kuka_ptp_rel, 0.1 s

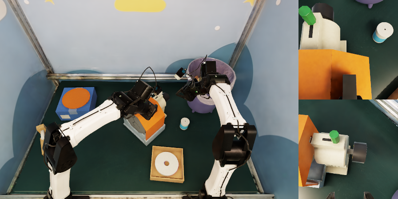R joints 0 106 104 -57 -35 -43, 452 -211 245, 43 57 -70, 79 -61 0, 29. L joints -45 113 107 -43 0 -1, 367 -71 214, 46 -46 -76, -71 -70 0, 12. Camera -133 -43 882, 64 -2 -76, 0 -100 2

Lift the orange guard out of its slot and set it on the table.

R: PTP_REL {A1 0.00, A2 0.10, A3 0.29, A4 -0.17, A5 0.00, A6 0.00}
R: GRIP(27.8)
L: PTP_REL {A1 0.03, A2 0.54, A3 2.48, A4 -2.02, A5 0.01, A6 0.02}
L: GRIP(0.0)
